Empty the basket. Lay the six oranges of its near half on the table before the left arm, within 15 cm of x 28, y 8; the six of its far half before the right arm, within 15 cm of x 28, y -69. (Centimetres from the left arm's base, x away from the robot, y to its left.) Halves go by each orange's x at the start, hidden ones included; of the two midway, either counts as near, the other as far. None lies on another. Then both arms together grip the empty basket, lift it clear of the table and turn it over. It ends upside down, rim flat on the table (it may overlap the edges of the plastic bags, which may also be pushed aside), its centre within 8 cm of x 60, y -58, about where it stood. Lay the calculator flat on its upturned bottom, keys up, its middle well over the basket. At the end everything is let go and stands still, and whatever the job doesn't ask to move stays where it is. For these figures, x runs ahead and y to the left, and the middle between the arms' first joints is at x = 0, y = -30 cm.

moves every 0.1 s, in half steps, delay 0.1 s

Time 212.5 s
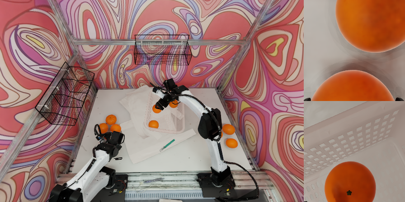C551 R511693398453584527554503584090 L430714322462586533567502574077

R473566513507498503500 L502494510
R488548503504498500500 L502494510
R495540496501498498500 L502494510
R494520498 L502494510
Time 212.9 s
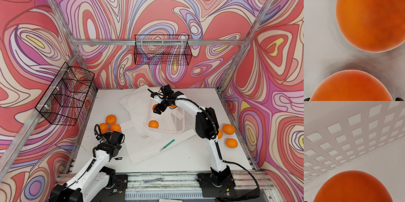C551 R509705398453585526553504584090 L430714322462586532567502574077

R494512500 L502494510
R493504501 L502494510
R493502501 L501494507
R494504500 L502494505
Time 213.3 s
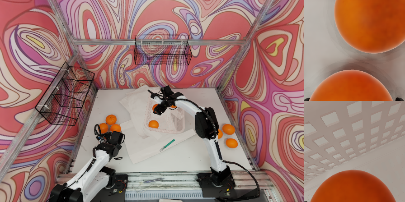C551 R509707397453585525553504584090 L430714323462586533567501574077

R494504500 L502494505
R494504500 L501496503
R496504498
hold
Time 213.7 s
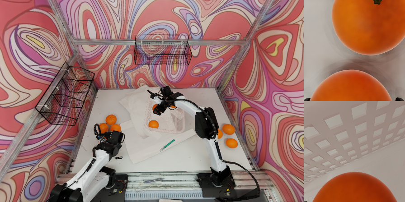C551 R508707397453585525553504585090 L431713324462586534567500574077

hold
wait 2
R501498503500500500494
R500498500500500500494
R500498500500500500489
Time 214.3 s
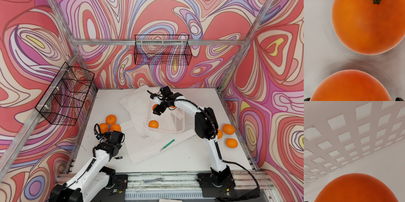C551 R508708397453585525553504585088 L431713324462586534567500574077

R500498500500500500489
R500498500500500500489
R500498500500500500489
R500498500500500500489
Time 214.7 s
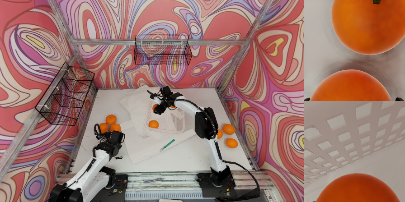C551 R508708397454585525553504585071 L431713324462586534567500574077

R500498500500500500489
R500498500500500500489
R500498500500500500489
R500498500500500500494
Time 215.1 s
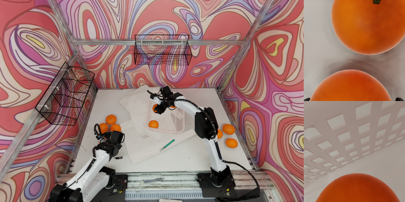C551 R508708397454585525553504585063 L431713324462586534567500574077

R500498500500500500494
R502470501504500502494
R502442501509500504504
R504402500514500508500
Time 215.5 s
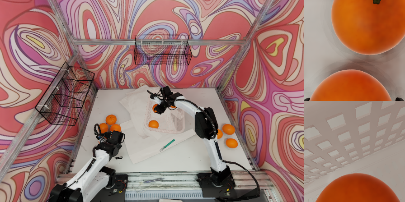C551 R508708397454585525553504585063 L431713324462586534567500574077

R507364499520498510500
R512316498528498516500 L497500492496498500500
R513288499533496518500 L494498482493496501500
R535286484537496520500 L495474472488496502500
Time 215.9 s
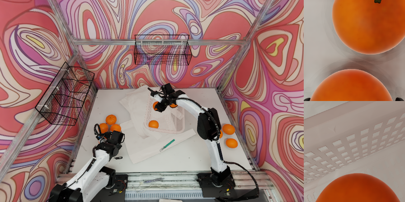C551 R508695397451582530552500585063 L431713323462586533567501574077

R553300468538494518500 L496450464486496503500
R593368433526496511500 L515412474484514502500
R619430407513496505500 L532390481480528502500
R635494385497500497500 L566388508480554502500
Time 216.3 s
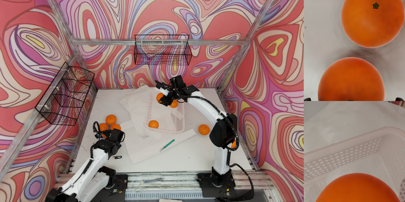C551 R517670390446573541551490586063 L432703322462587532569504572077

R637522380490502494500 L596398530480574502500
R633530376487504495500 L624432552478586501500
R632532371484506496500 L641452568483592499500
R632530371486510498500 L645468568480592502500
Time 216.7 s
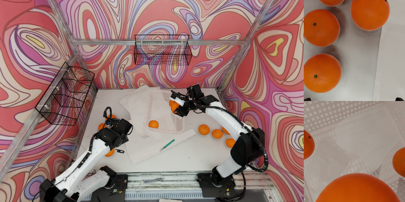C551 R540675371452579537554493584063 L448686329474588539590508543077

R629530368486514498500 L649470565479594504500
R628534367483520499500 L650468561476592505500
R622538365482526501500 L649468558475590507500
R622540376483536504500 L644474554475586509500
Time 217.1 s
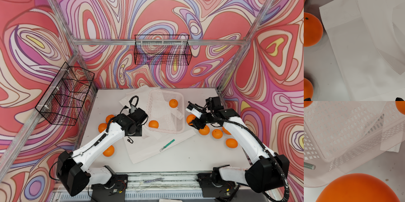C551 R563680352459583537564497577063 L471680341487592537599515499077

R621544382485546505500 L640478548474584511500
R617560417498558504500 L627492543469572513500
R610578449507564503500 L616504540465560516500
R571604482510548502500 L587526530465540520500
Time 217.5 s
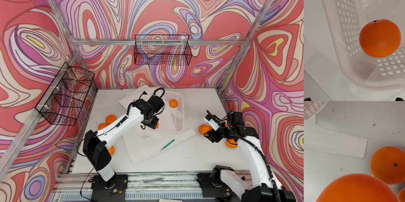C551 R585688337471585544584500555063 L494675352494595532590519461077

R541614511513532501500 L561540519467524523500
R509606521511514500500 L543546516475510518500
R500590522510508502500 L537542520483502510500
R493564512506502502500 L522530509488500503500
